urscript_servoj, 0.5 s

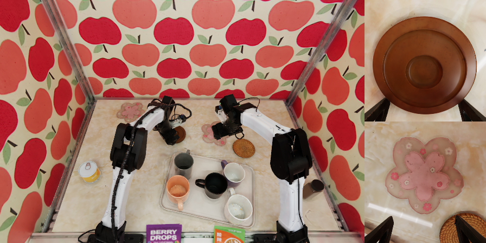R joints 20 123 100 -50 0 0, 452 -134 68, 27 10 -96, 35 -94 0, 85. L joints -19 136 113 -57 5 36, 469 130 15, 12 -14 -98, -82 -58 -2, 89. Camera -129 82 879, 63 -2 -78, -1 -100 2
servoj([0.3538, 2.1450, 1.7483, -0.8802, -0.0035, -0.0041]) # right
rq_move(21) # right
servoj([-0.3237, 2.3805, 1.9657, -0.9870, 0.0878, 0.6247]) # left
rq_move(8) # left

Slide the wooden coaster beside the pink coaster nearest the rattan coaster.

rq_move(19) # right
servoj([-0.3887, 2.5356, 2.2558, -1.0930, 0.1282, 0.5425]) # left
